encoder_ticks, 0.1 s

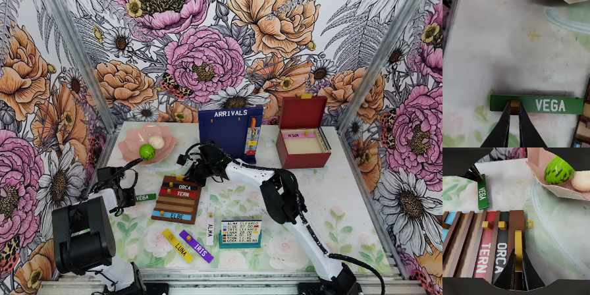R joints 41 149 121 -19 -31 -29, 420 183 33, 9 77 -63, 99 -12 0, 10. L joints 20 91 42 -13 5 9, 325 407 28, 46 8 -88, 16 -99 0, 11. Camera -140 58 887, 65 -2 -76, -1 -100 2
2520,3747,3420,1835,1690,1721,10,2276,3084,2523,1895,2103,2152,11

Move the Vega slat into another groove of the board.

2519,3747,3416,1836,1690,1719,0,2273,3070,2510,1892,2093,2142,0
